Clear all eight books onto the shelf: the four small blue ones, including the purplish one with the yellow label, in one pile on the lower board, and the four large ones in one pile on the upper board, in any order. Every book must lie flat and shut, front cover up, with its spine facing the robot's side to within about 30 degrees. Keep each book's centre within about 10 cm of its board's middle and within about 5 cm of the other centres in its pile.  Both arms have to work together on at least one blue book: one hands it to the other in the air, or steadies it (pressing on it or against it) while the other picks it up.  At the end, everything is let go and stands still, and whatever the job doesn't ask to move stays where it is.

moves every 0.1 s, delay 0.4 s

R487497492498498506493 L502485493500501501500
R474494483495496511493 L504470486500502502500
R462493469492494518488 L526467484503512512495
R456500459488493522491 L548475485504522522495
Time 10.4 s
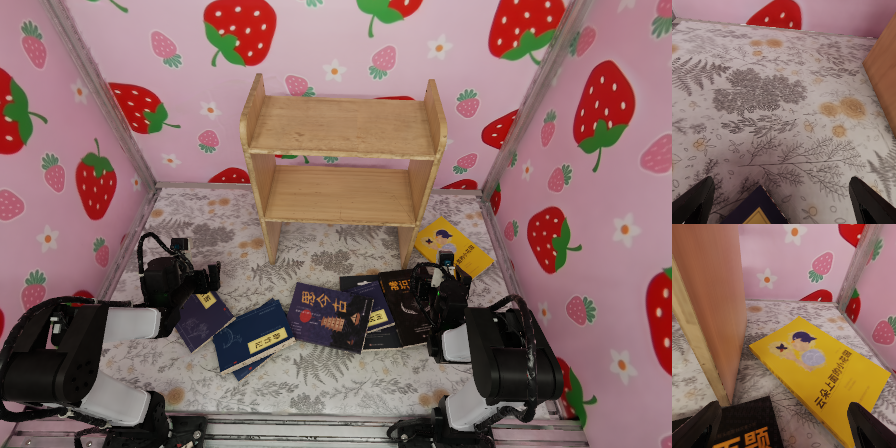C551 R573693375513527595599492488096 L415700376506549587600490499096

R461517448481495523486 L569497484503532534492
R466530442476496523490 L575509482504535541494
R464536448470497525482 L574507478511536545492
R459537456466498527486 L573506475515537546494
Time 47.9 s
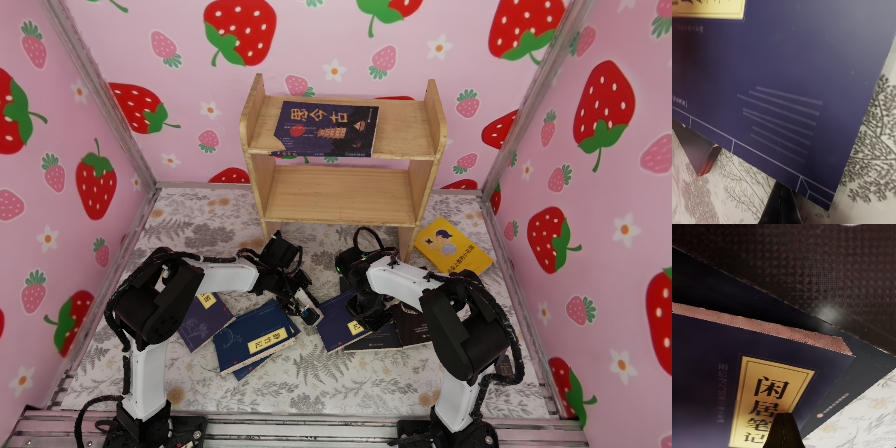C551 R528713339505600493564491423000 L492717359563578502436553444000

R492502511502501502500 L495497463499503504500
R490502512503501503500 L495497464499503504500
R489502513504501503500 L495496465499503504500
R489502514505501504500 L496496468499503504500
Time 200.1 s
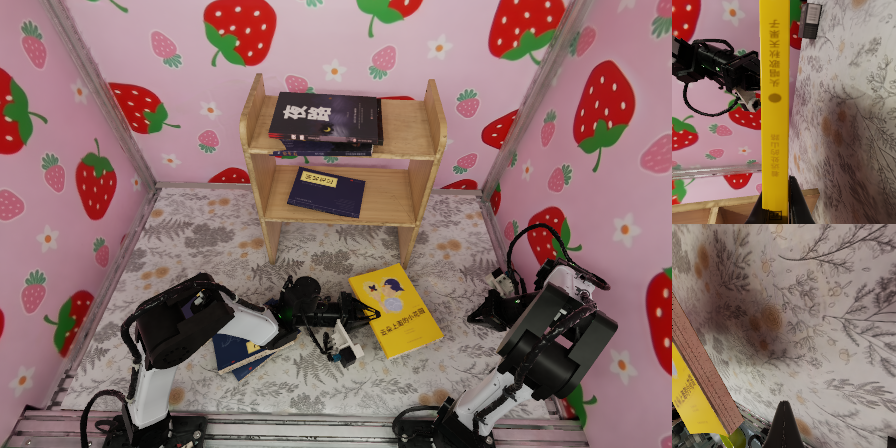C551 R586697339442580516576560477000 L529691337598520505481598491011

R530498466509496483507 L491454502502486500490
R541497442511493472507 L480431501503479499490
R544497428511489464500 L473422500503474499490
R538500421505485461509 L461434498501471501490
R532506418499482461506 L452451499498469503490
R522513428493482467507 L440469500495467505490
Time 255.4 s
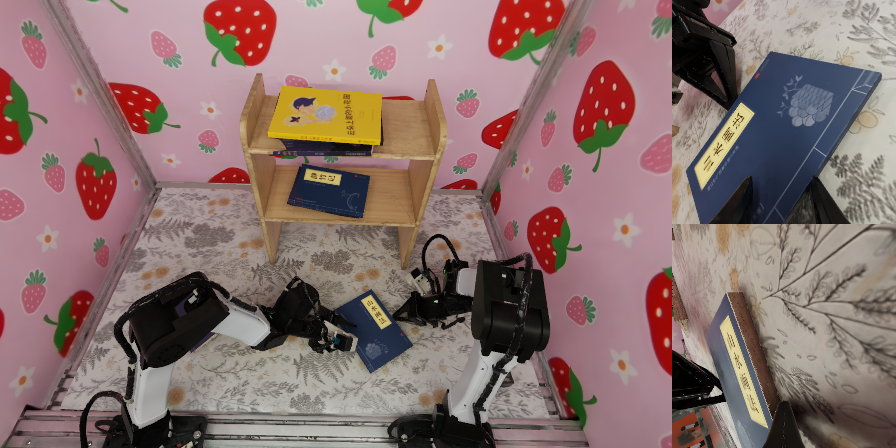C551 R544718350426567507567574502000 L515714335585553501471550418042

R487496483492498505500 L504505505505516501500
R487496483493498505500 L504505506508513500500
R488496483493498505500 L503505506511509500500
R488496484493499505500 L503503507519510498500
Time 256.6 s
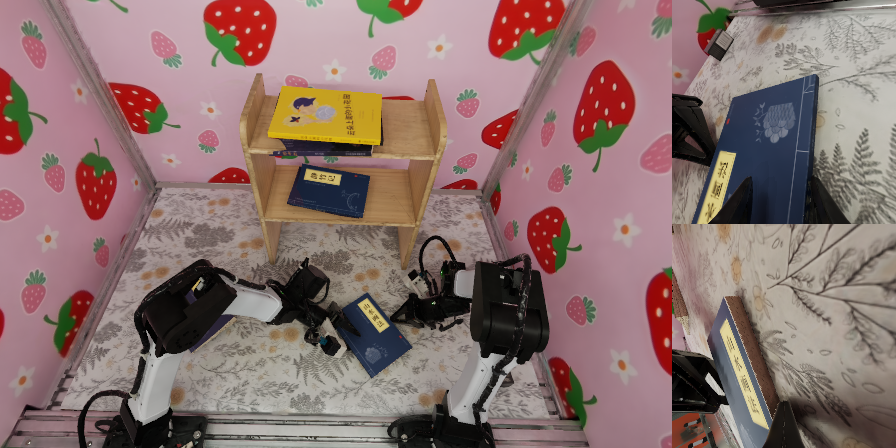C551 R542718348425566505566575501000 L516714331580550468441559445042

R506501510504502498500 L503484515526482499500
R506502513506502497500 L503485517519484499500
R507503513506501497500 L503484517512488498500
R506502511506501497500 L503484517508492497500
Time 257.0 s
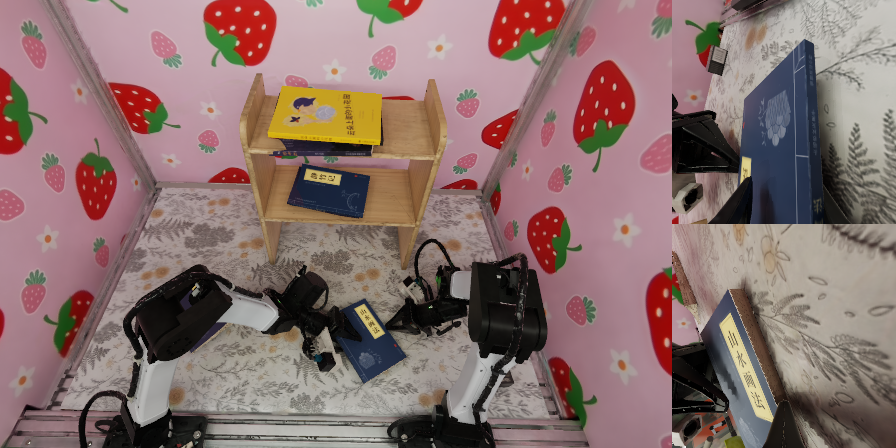C551 R538717342421562497562579494000 L517713329582554480442576471042

R505502509505500498500 L502484513506494497500
R504502507504500498500 L502484511505495497500
R504501505502500498500 L502484509505496496500
R503501503 L503485507504497496500
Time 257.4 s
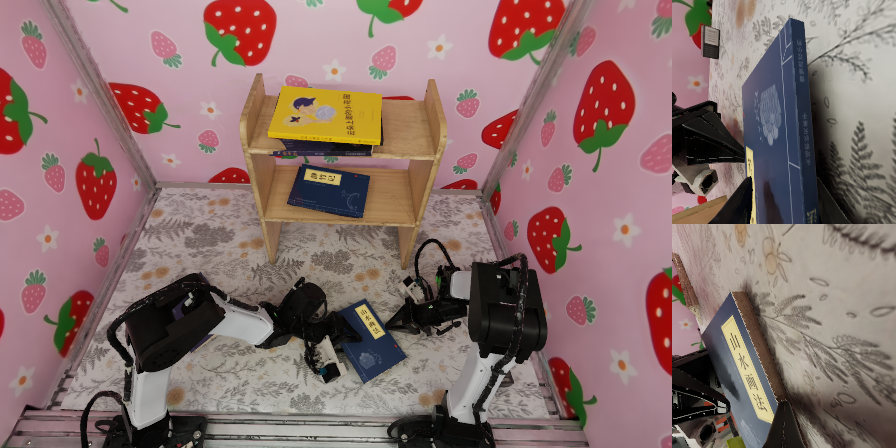C551 R539717343421562499562579495000 L517713330581558495443578475042

R502501501 L504486504503499496500
L504490503502500497500
L502494502
L502497500
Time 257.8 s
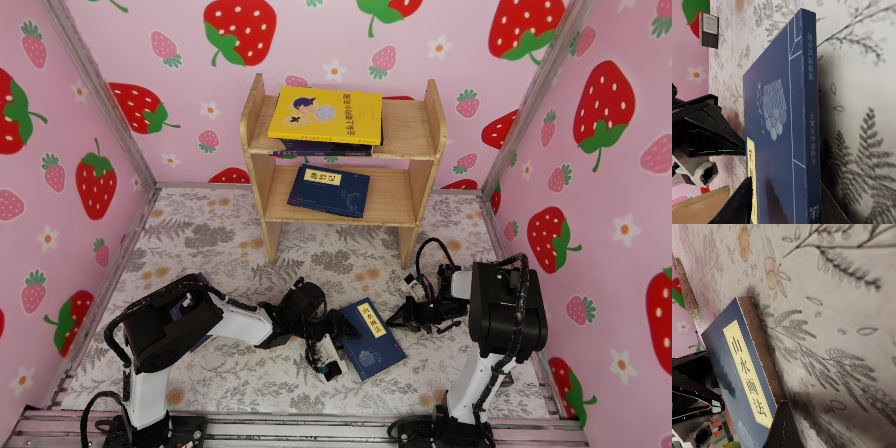C551 R540717345422563501563578497000 L516712332582558499444579475042

L502498499
L502498500
L501498500
L501498500
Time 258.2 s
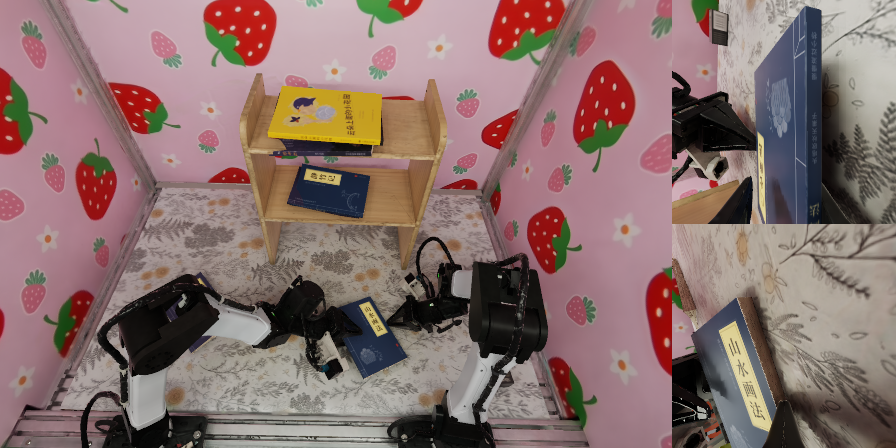C551 R540717345423563501563577497000 L517710333583556501446580476042

L502498499
L502498500
L501498500
L501498500
L501498500
L501498500
L501493500502500495500
L501489500504498491500
L500486500505497488500
L498487499504495487500
R499500499 L496494503505495485495
R498500499 L495500506507494483495
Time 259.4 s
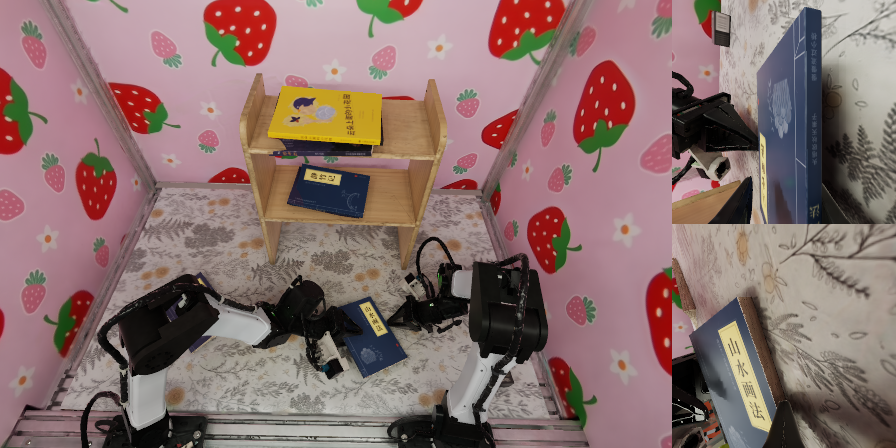C551 R540717345423563501563577498000 L518709333584554501447582477042

L495507506506495487485
L494516503502496493487
L493515503501497497469
L493516502500497499476
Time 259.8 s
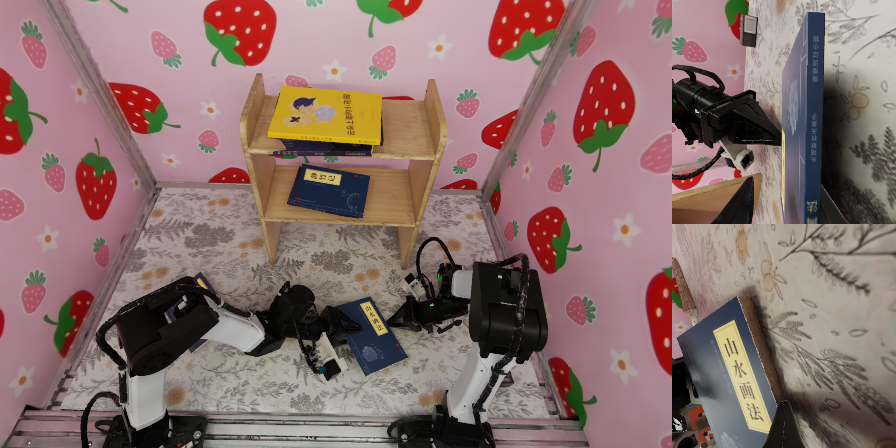C551 R540717345423563501563577497000 L518704333591541506460590481038

R510492500500500499500 L493513502500497500490
R519485499500500497500 L497501504502498498493
R530468498500500491500 L492484505503495495493
R537454499501499485500 L487471505505492493493
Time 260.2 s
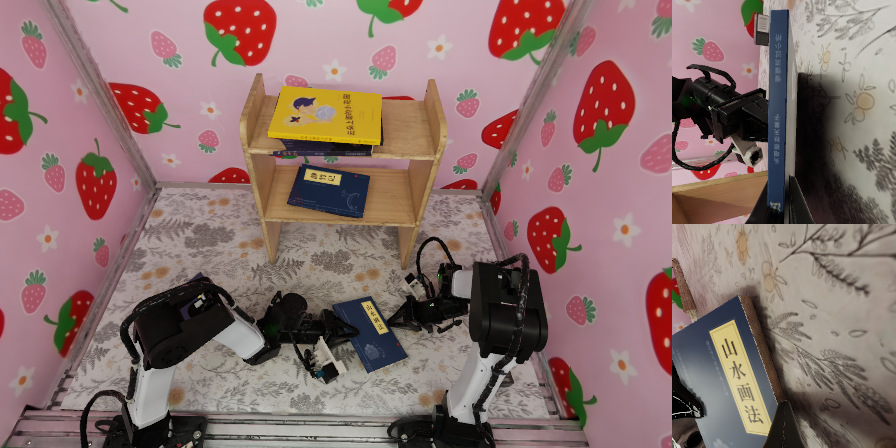C551 R540717345422563501563578497000 L517708332593535508467593482008

R537444498501498481500 L476455508507485490493
R535444494499497479500 L471442515509478486493
R523465488496498485500 L477457515507481489493
R513484485494498491500 L486478514504486493493
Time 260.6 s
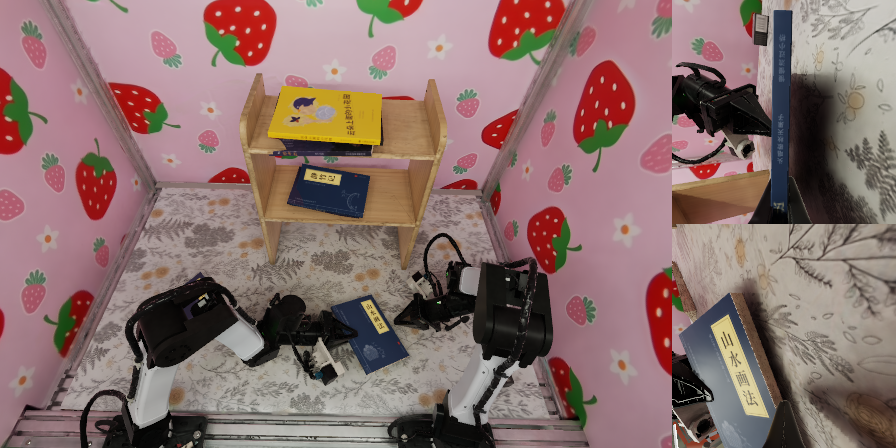C551 R547711346427568503568573496000 L516706332594533510469594483008

R506497486494499496500 L493496511501491497493
R504499492496499498500 L493506507499493500493
R503498497 L494506505499495500493
R503498499 L494507504499495501493
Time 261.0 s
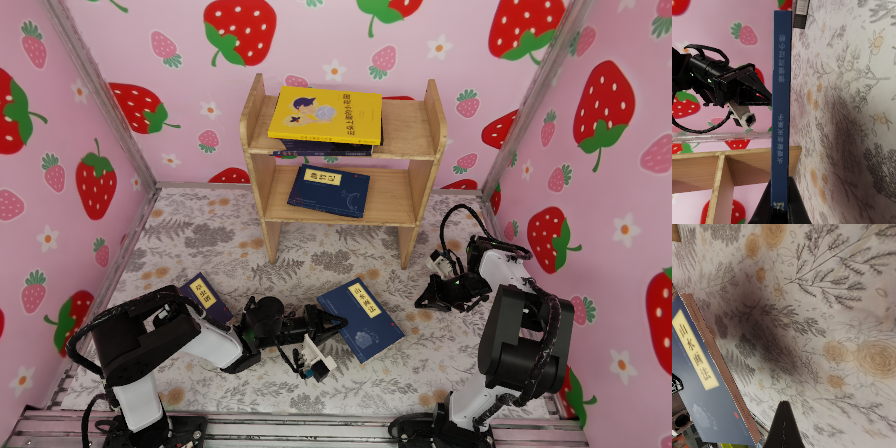C551 R556697347439579504579561499000 L510690334595519524483598488008

R502498501 L495506503500496501493
R502498502 L497505503
R501498502 L499503502
L500503501
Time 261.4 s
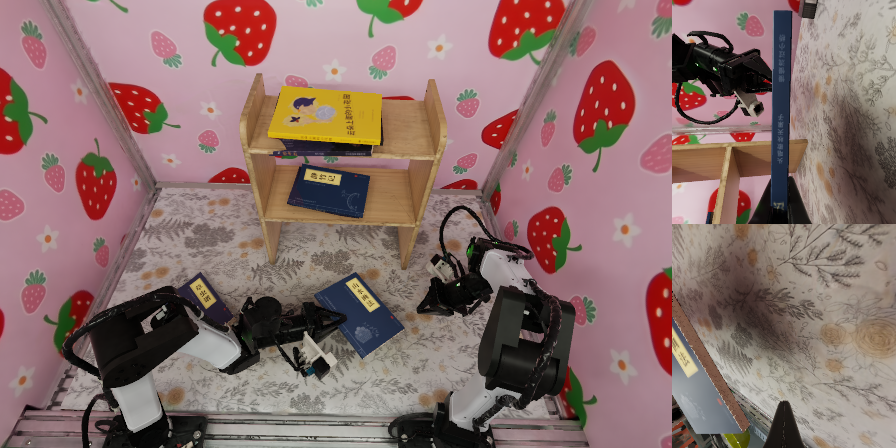C551 R556697344440580500580560497000 L509690335594519527484598488008

L500503499
L500502499
hold
hold
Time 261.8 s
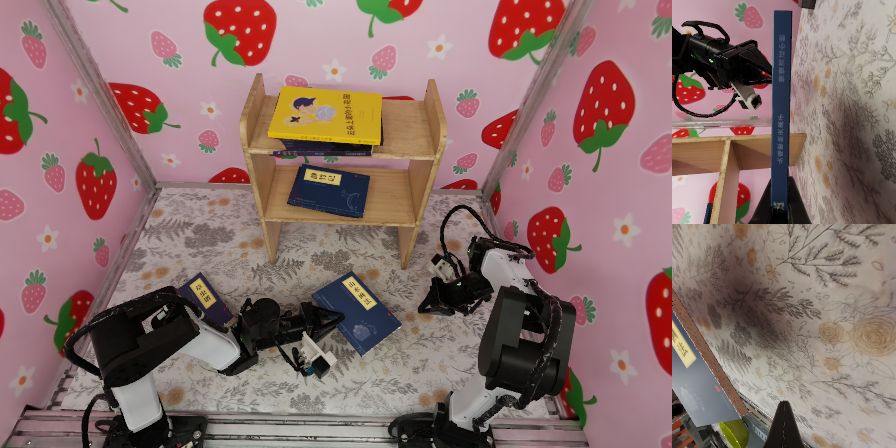C551 R557696344440580500580560497000 L508690336593519530484598487008

L500487510498496501493
L501474520496492502493
L498454529495487503493
L494435535495484502493
L482430532494481504493
L472439526491480507493
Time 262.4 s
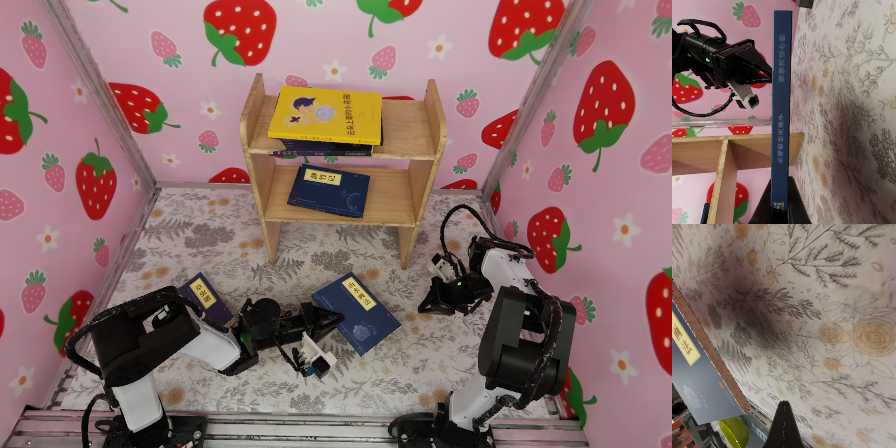C551 R557696344440580500580560497000 L508691336592523531481597485008

L461448516489480509493
L453451510488480510493
L446453505488480510493
L442452501489480509493
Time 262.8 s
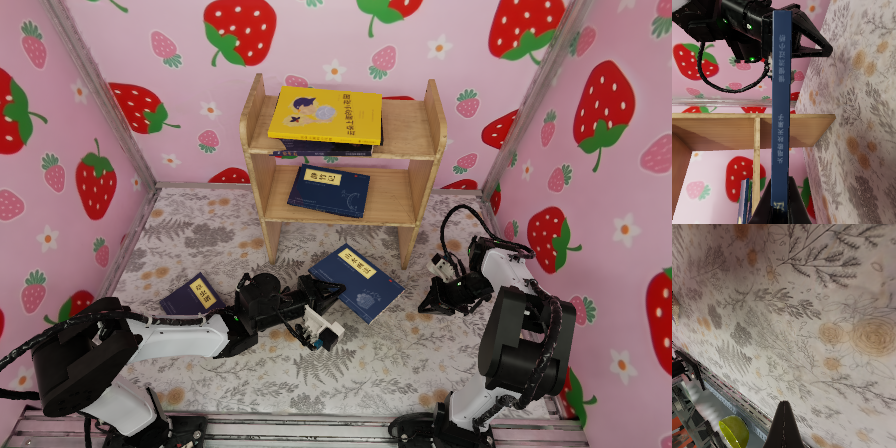C551 R557696344440580500580560497000 L507665346587519545488598482008

L458464519491480508493
L476476538491481508493
L495493561491482507493
L504503573492483506493
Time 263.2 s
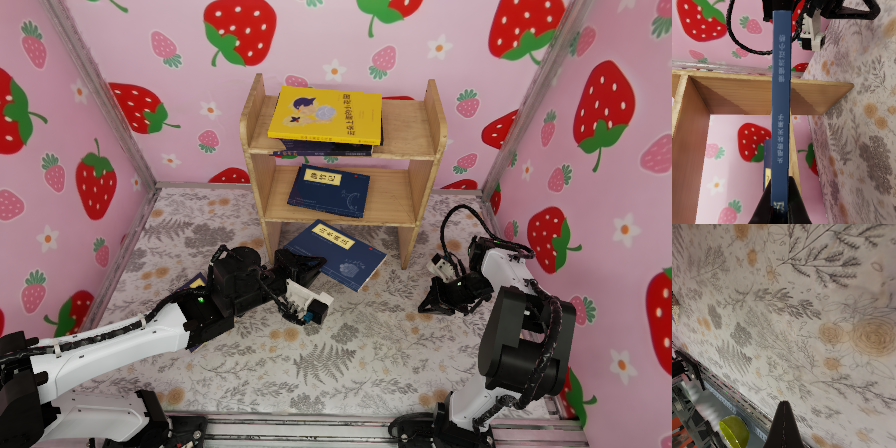C551 R557696344440580500580560497000 L494646348576526559488596473008

L506508577494484504493
L505503577497485502493
L504499569499488500493
L503497561501492499493
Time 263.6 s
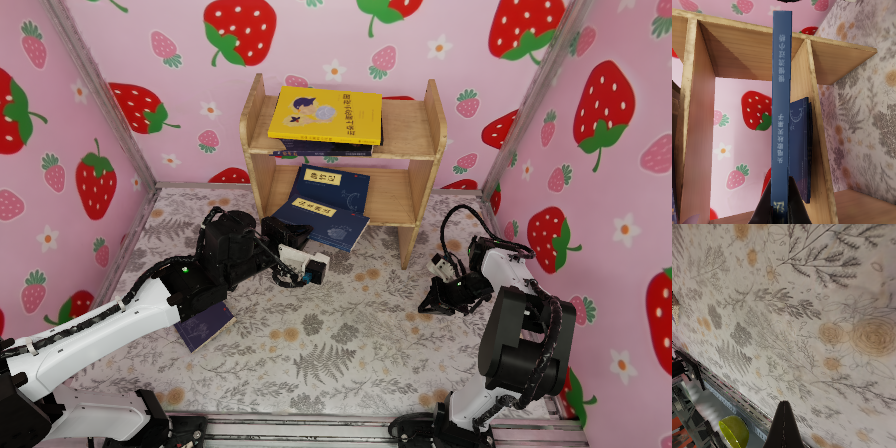C551 R557696344440580500580560497000 L492640365563535570488593465008

L501498549501496498493
L501498542502498498493
L501498528502500498493
L502498517503501498493
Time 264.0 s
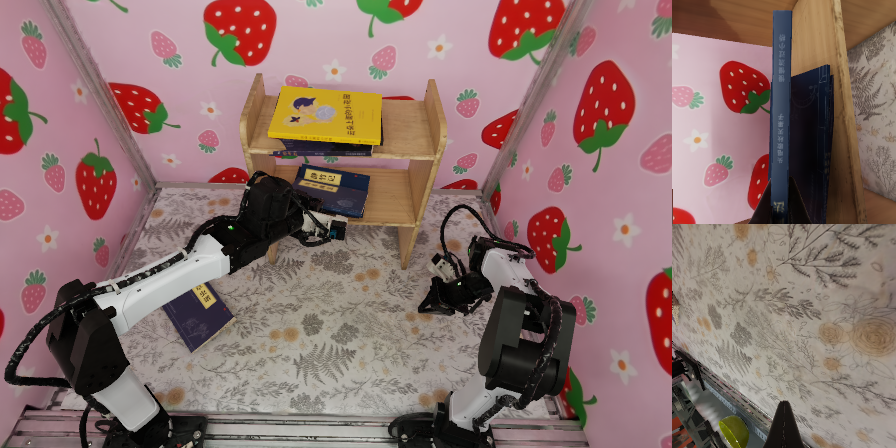C551 R557696344440580500580560497000 L496646387553540575489591459008

L502500506
L502502503
L501502502
L500503501
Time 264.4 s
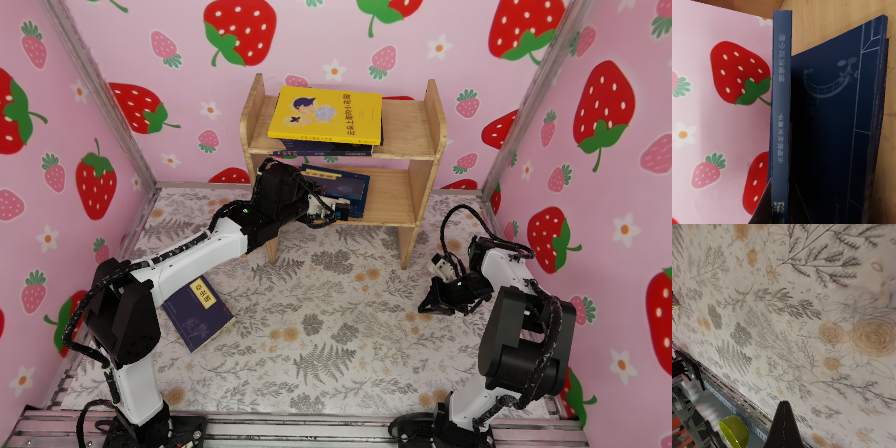C551 R557696344440580500580560497000 L496650400549539578492591459008

L500501502500502500517
L500501503500502500517
L504506501500503509525
L508513498501505518512
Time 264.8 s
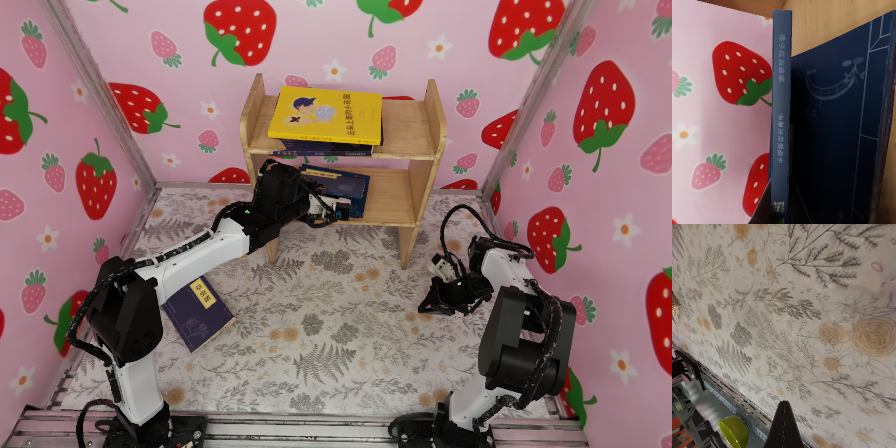C551 R557696344440580500580560497000 L496651401550538578493591460008

L507515496498504518506
L503516492496503515500
L499511485495502510500
L496507480496501507500
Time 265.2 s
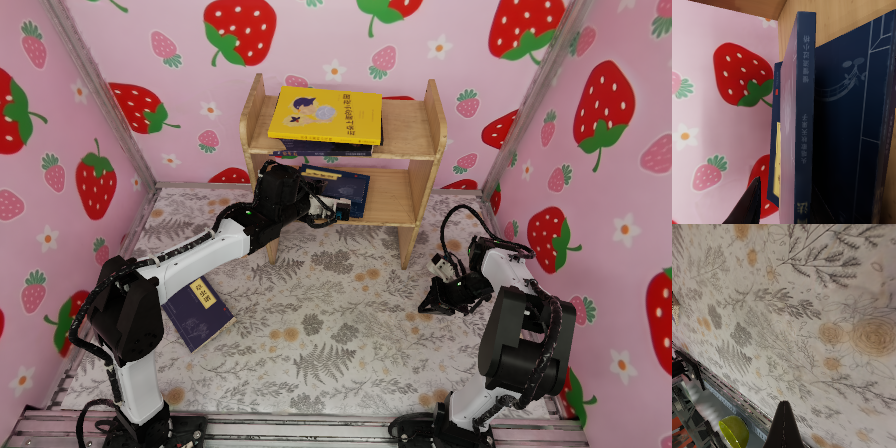C551 R557696344440580500580560497000 L497651401550538578491592461033

L494504470497501505500
L492500460498501504500
L490495454498501503500
L491493455499501503500
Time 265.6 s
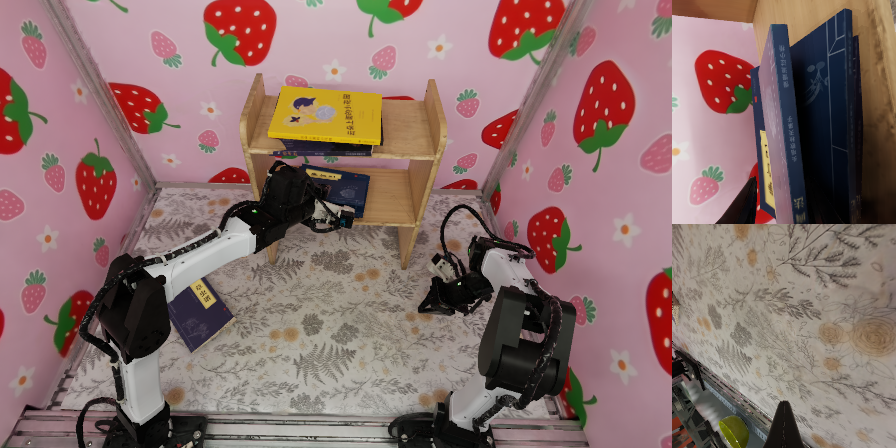C551 R557696344440580500580560497000 L498656400547545576480589460036

L490490458
L489486459
L490487471
L491492483
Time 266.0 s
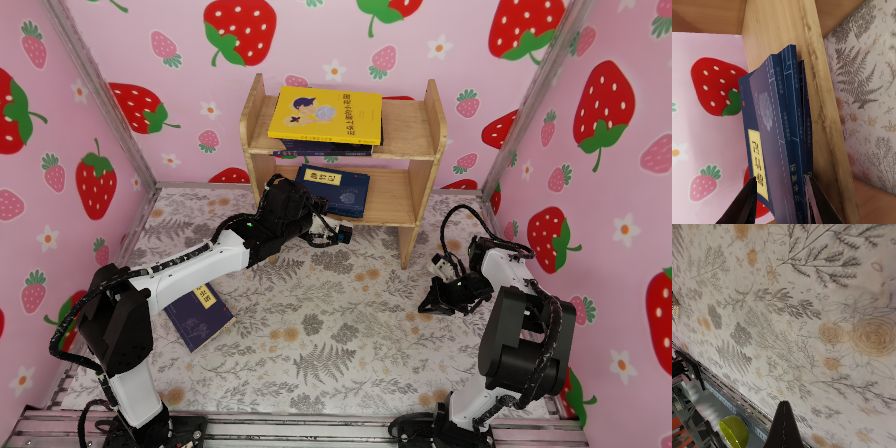C551 R557696344440580500580560497000 L497657390547546575477589460036

L491500492497498502500
L492506494496498503500
L492506493496499503500
L493506493496499503500
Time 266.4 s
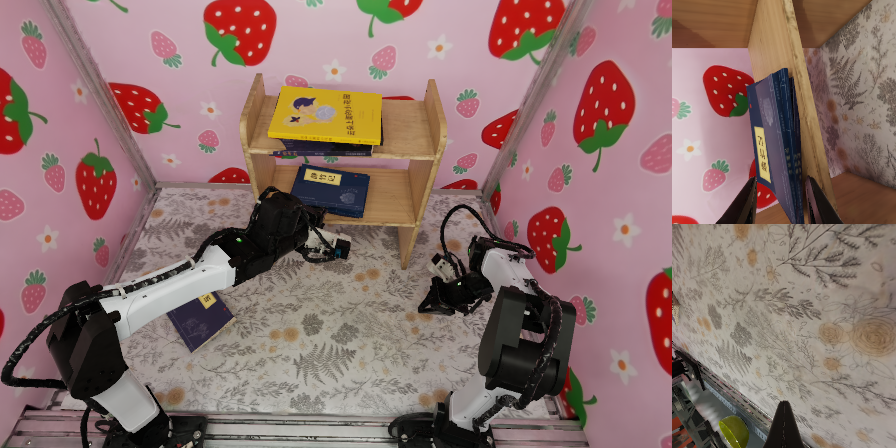C551 R557696344440580500580560497000 L496651379549544576478590462036

L494504494497500503500
L495501495
L497498497
L499498498
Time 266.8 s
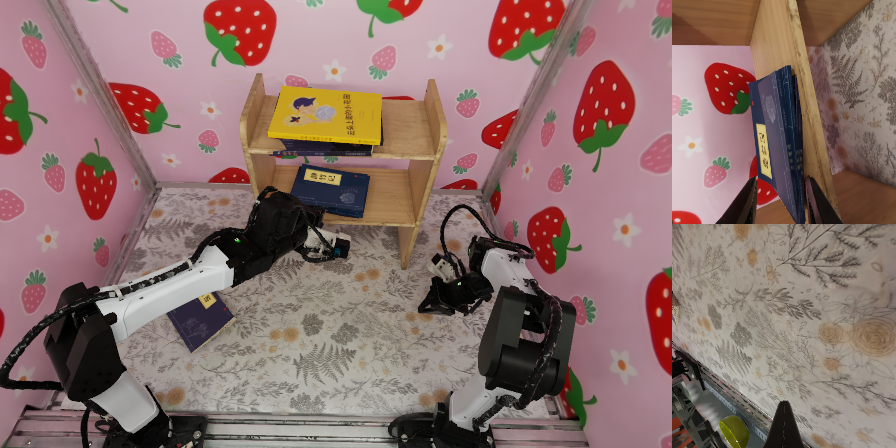C551 R557696344440580500580560497000 L495652379547545576477589461036

hold
hold
hold
hold
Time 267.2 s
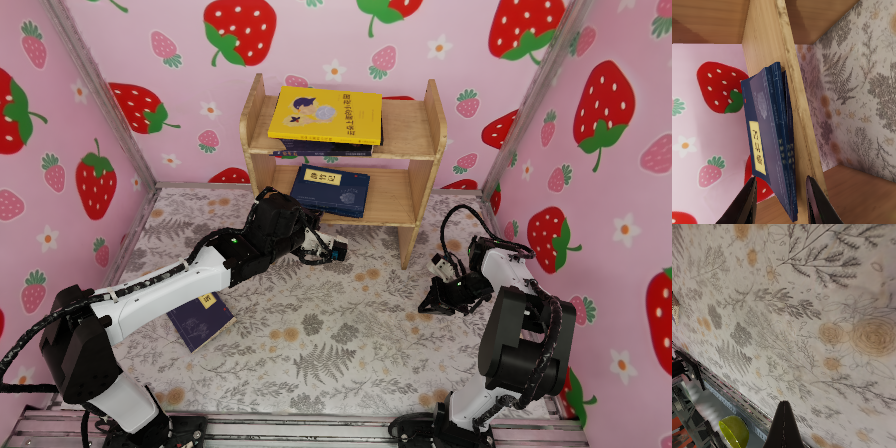C551 R557696344440580500580560497000 L494653378546548575476588459036

L488503489499499501500
L476506477498497502500
L453517483494492507508
L437523495490488510508
L426534505486485513510
L416547507481482516506
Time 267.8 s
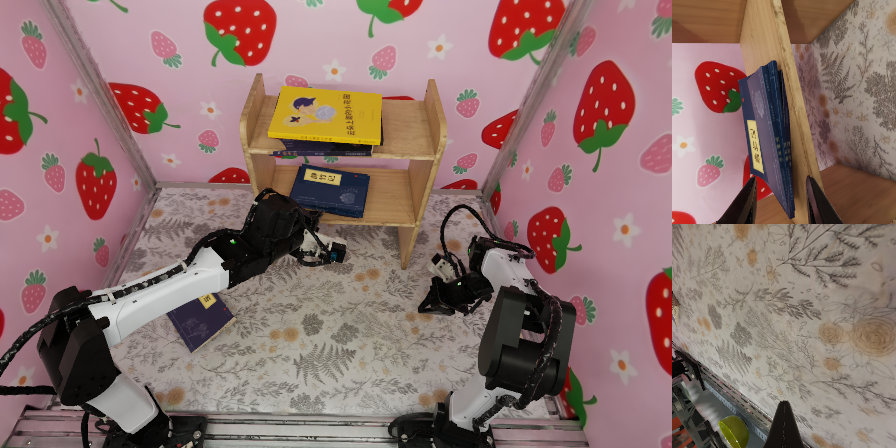C551 R557696344440580500580560497000 L491655375545550574474587457036

L416550496479483517509
L418546488478484516507
L419542479477485515510
L420538474476485514506
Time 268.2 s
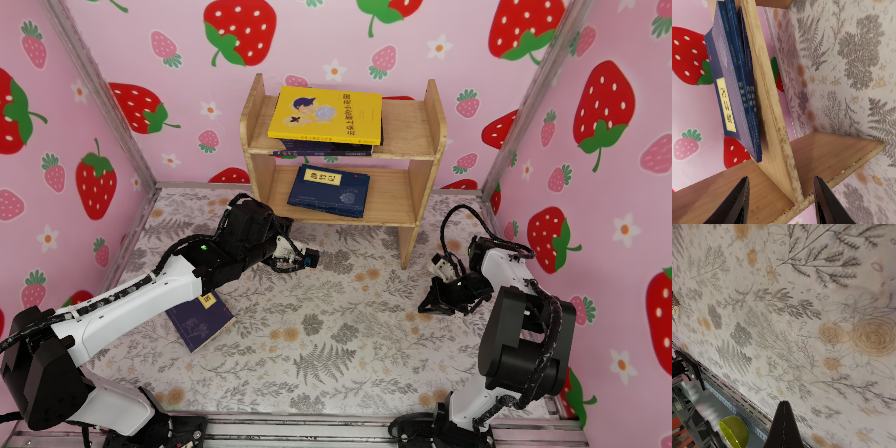C551 R557696344440580500580560497000 L473659374532558575474581448047

L420542474474485514510
L419546475471484513507
L418549474469484511511
L420553472466484509508
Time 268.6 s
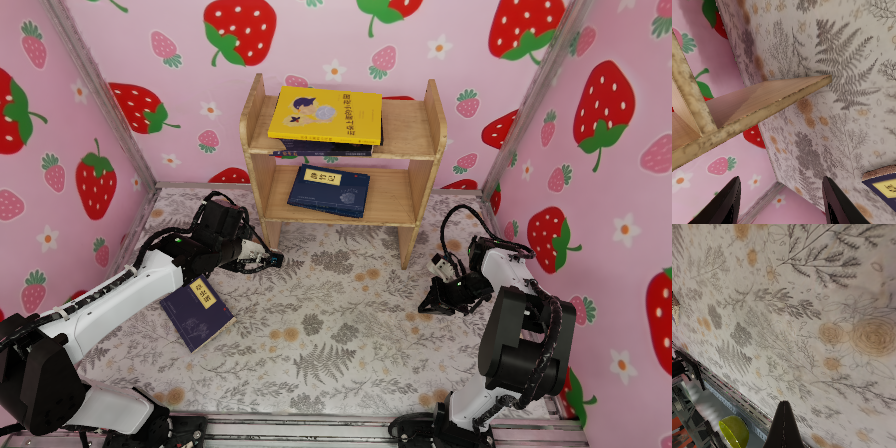C551 R557696344440580500580560497000 L444672373506577563477563426061

L425549466465485506511
L430543462466485503508
L442535462470488500509
L453531463473490497505
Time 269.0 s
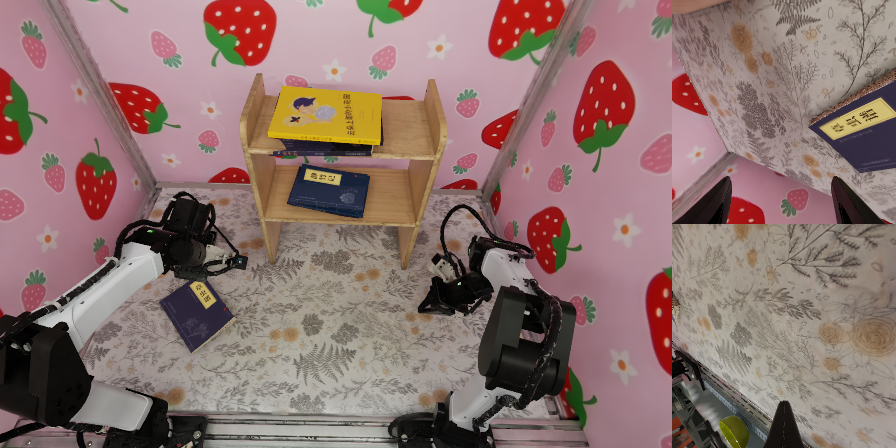C551 R557696344440580500580560497000 L417684367485590540490539408075

L471532470479494496500
L484534477484497496500
L496534485490500496500
L502536488492502497500
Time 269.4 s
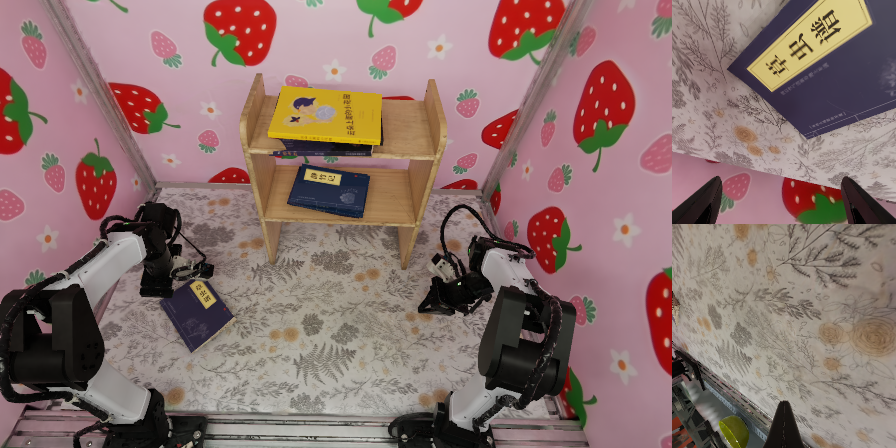C551 R557696344440580500580560497000 L396695359478597513506515401086

L502534492494502497500
L502531495495501497500
L502526496496501497500
L502523495496501497500
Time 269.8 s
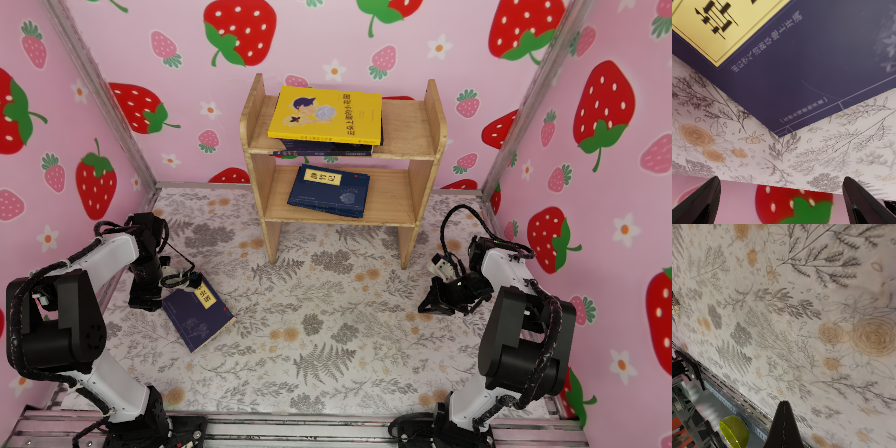C551 R557696344440580500580560497000 L390703354478598500512503401087

L502520494496501497500
L502519494495501497500
L502517493494501497500
L502516492494501497500
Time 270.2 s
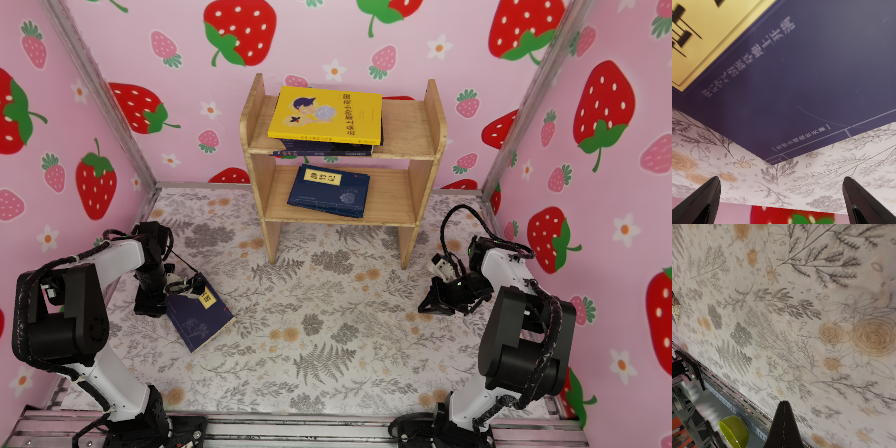C551 R557696344440580500580560497000 L390710354478598500512503401087

L502513490494501497500
L503512490494501497500
L503511489494501497500
L502511489493501497500
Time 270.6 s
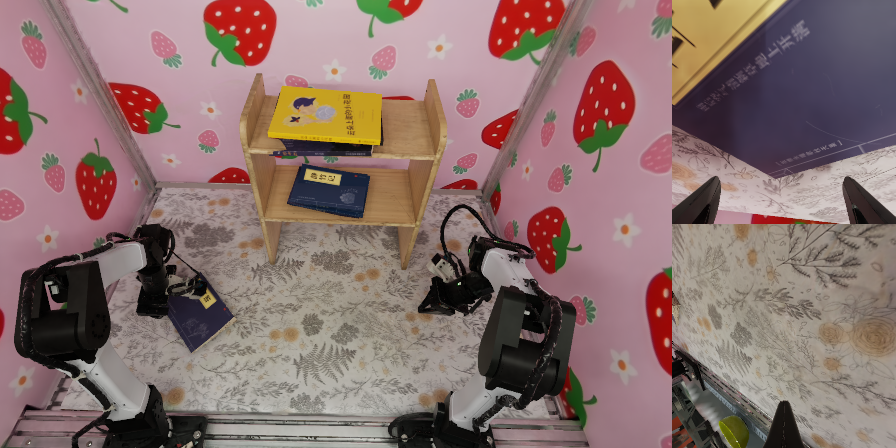C551 R557696344440580500580560497000 L390713355478598501512504401087

L503511489493501497500
L502509490494501497500
L502505492495501498500
L502502494497500498500
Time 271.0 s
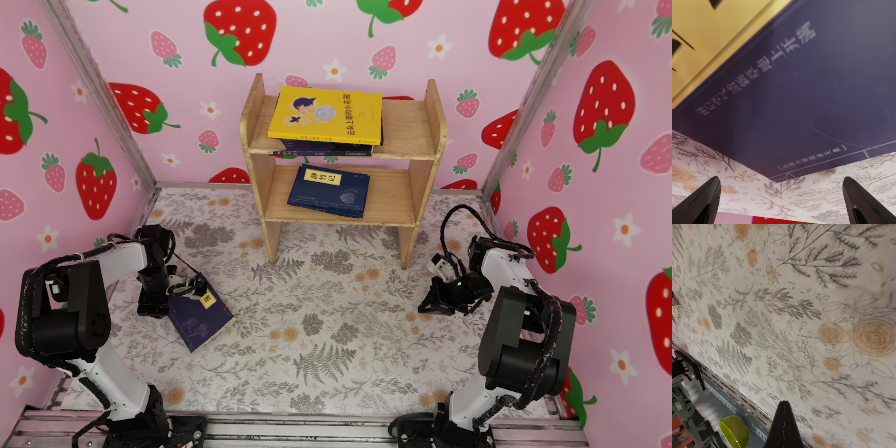C551 R557696344440580500580560497000 L390713355478598501512504401087

L501501496
L501500498
hold
hold
